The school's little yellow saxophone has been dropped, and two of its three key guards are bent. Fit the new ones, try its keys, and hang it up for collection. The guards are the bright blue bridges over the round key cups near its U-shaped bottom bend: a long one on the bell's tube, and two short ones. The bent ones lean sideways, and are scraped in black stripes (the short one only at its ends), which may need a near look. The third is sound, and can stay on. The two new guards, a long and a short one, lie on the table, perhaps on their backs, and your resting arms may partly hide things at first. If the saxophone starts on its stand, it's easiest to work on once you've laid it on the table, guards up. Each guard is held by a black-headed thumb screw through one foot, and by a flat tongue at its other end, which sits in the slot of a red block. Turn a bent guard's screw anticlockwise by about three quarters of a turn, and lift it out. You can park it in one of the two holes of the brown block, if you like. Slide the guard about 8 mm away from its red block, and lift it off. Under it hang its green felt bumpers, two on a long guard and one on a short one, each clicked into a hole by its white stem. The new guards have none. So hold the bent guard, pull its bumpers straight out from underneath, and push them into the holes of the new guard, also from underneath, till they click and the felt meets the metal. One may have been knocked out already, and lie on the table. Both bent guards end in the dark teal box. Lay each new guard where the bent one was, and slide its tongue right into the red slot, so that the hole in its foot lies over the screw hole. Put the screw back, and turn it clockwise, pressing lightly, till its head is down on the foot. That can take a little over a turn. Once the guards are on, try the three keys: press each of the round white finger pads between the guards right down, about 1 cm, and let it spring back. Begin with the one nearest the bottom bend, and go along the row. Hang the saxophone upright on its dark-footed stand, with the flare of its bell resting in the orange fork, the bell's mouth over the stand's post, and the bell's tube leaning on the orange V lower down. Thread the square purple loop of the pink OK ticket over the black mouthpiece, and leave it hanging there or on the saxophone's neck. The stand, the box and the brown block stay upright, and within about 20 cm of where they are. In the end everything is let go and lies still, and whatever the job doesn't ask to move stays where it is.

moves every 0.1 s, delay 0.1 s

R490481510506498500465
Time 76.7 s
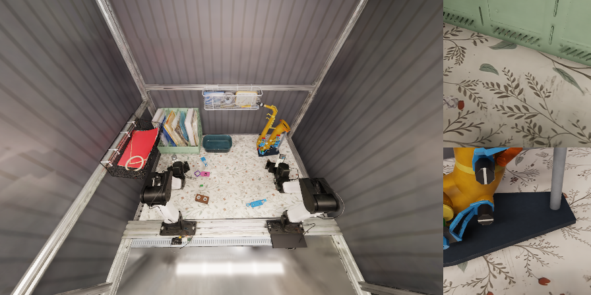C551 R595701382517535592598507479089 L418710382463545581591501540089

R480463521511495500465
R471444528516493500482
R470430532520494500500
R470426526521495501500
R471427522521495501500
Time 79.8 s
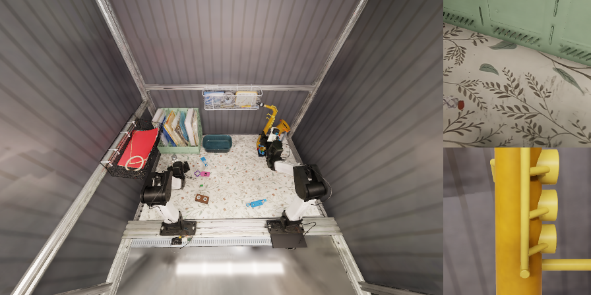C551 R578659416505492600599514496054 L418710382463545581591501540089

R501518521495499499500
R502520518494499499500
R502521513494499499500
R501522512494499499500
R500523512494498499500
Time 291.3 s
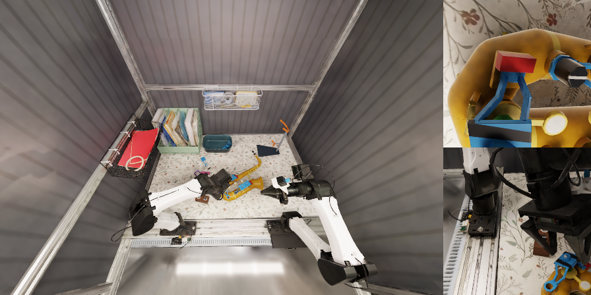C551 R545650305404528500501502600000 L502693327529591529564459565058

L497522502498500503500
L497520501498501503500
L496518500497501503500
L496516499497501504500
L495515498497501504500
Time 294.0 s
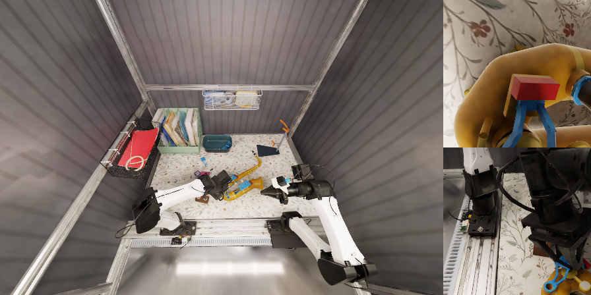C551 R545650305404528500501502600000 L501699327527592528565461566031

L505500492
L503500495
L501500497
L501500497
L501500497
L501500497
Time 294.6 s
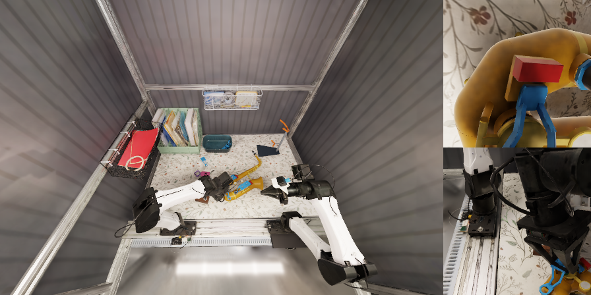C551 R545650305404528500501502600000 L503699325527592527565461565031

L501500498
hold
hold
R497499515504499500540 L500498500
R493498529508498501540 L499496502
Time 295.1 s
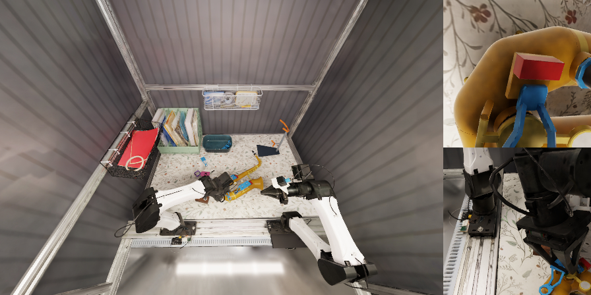C551 R545650305404528500501501600008 L503699325527592527565461566031

R490498539510498502525 L498494503
R487496544513498503500 L499485503
R486493546515499503500 L499477503
R486492545516499503500 L499470503
R484491546516499504500 L500465508499498495490
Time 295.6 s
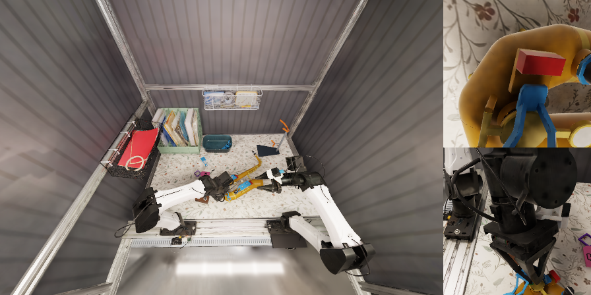C551 R541650319403525499497492600040 L503697325527593526565463566031

R482489547518499505500 L498463512497497491490
R481487546519499505500 L498463513496496489490
R479484545520499506500 L497465515496496486490
R476483545521499507500 L499467514496498483490
R476482544521499508500 L499471514496499483490
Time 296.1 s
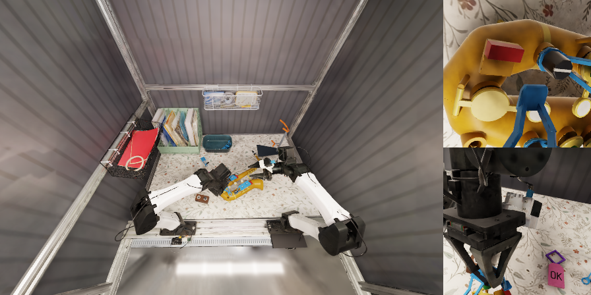C551 R534651334402521499494479598040 L502688328534591522558461572031

R473481543522499509500 L500467517497499480490
R471479542522499510500 L501464518498500478490
R474478536521499510500 L502463517501500479490
R471477533522498512500 L502456520503501476490
R468476532524498514500 L500450522505501473490
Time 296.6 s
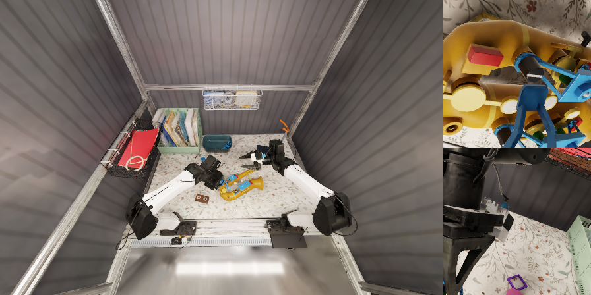C551 R524650348401512497492462592040 L499683333549586516546459579031

R464477526525496516500 L495444525506501471490
R465477521525496517500 L493439525509501470490
R477476513521498514500 L498448517510503476490
R480476507520497515500 L496447514512504477490
R480477502520496516500 L492444514513504476490
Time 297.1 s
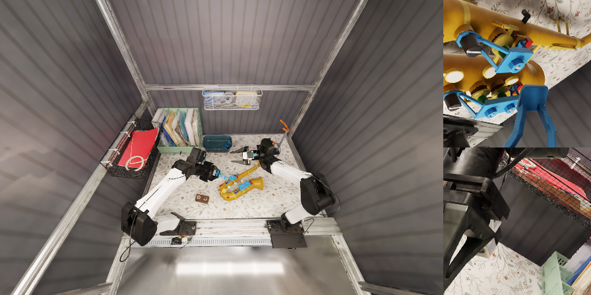C551 R512650355400499490492444582040 L495671341569570519528450582031

R481483501517496514500 L492448513513504479490
R480487495516496514500 L487445513515503479490
R482485491516496514500 L488445509517504480490
R482486489515496514500 L487444508517504480490
R488488494511498511500 L491453506516504485490
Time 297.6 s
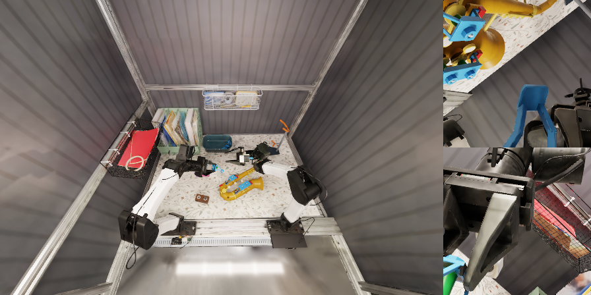C551 R504649354403489481494430571040 L489660346582552524515441579031

R490486497508500509500 L493458502515505488490
R490485499506502507500 L493460501515505490490
R488486499504502506500 L490460502516503490490
R487490501502503504500 L490461501516503491490
R489492505501504504500 L493464500515503492490
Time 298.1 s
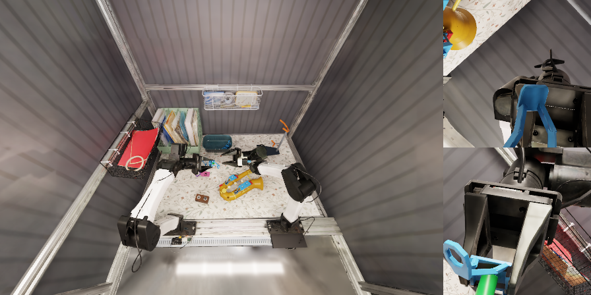C551 R500647350404485475495424565040 L486653347588540526508435575031

R489492507500504504500 L494467500514503493490
R490493507500505504500 L494468500514502493490
R489494507500505503500 L493468500514502494490
R489495507499505503500 L493468500514502494490
R491495508499504503500 L494472500513502495490
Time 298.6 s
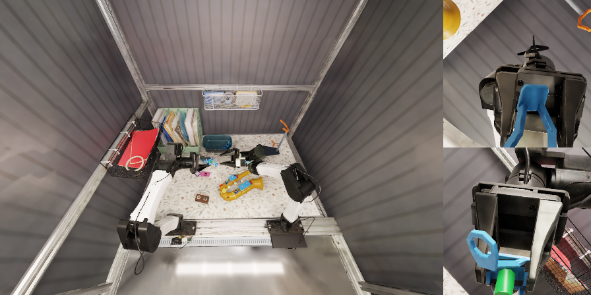C551 R497646349405484474495423564040 L483649347590534527504431573031

R493494509500504503500 L496474500512502496490
R495495510500505503500 L497476500512502497490
R496496509499505503500 L498477500512502498490
R496496509499505503500 L498477500512501498490
R496496508499504502500 L498478500511501498490
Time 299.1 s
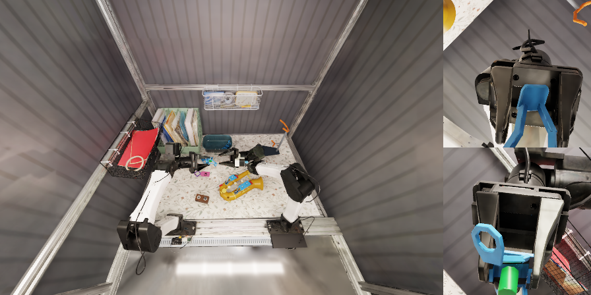C551 R497646349405484475496423564040 L483647347591531527503430571031

R496497507499503502500 L498480500510501498490
R497497505 L499486500507501499490
R498498502 L499494501503501500490
R500499500
L500502501
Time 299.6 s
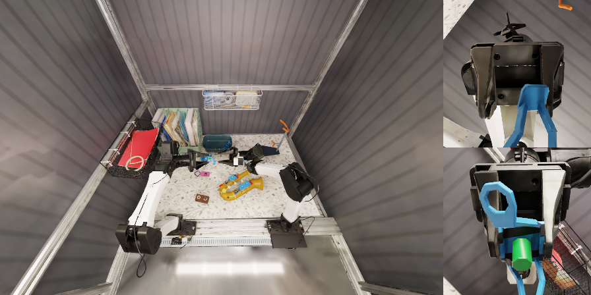C551 R495645351404482478500424565040 L482641347592527529502423564031

L500505500
L500505500
L500505500
L500504501
L500503501
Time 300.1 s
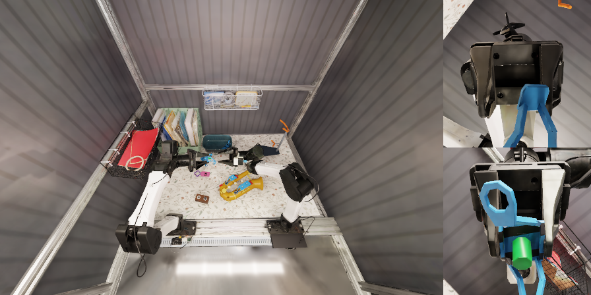C551 R495645351404481478500424565040 L482641347592527528503423564031

L500502501
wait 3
R494498497
R488495495501499500500
R483493493502498500500
R483492495
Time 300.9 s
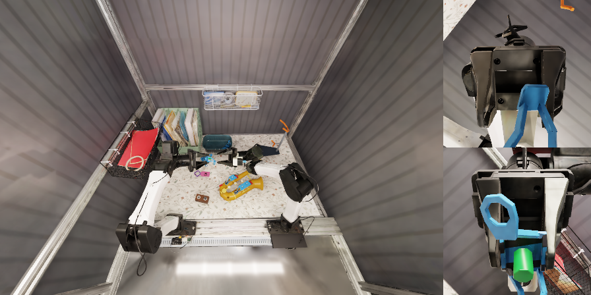C551 R494644349405482476499424565040 L482642347592527528503424565031

R487495500
R489499502
R490499503
R489499503
R489499502
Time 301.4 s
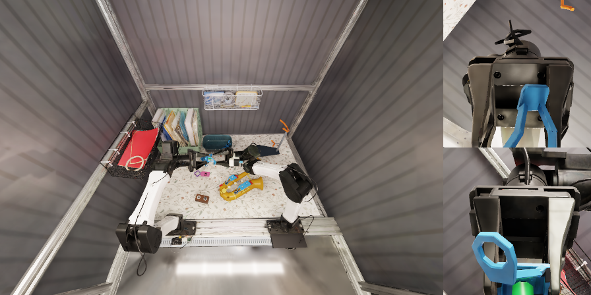C551 R489642347405482474498423563040 L482642347592527528503424565031

R489499503
R489501503
R491501504
R494502504
R496503505
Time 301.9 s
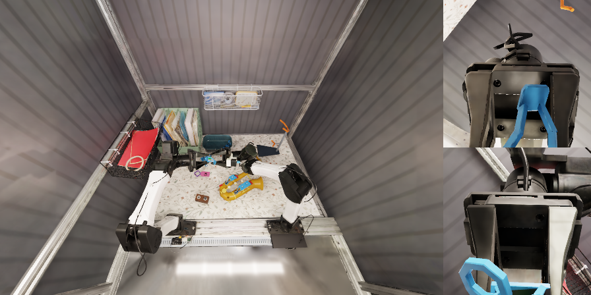C551 R486641346405482474498423563040 L482642348592528528503424565031

R497502505
R497502504
R497502504
R498501503
R499501502
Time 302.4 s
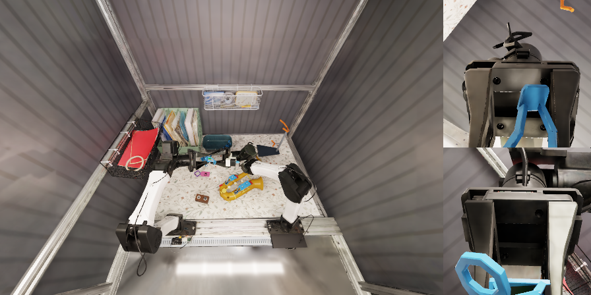C551 R485642347405482475498423563040 L482642348592528528503424565031

hold
hold
hold
R500500500500500500460
R500500500500500500460
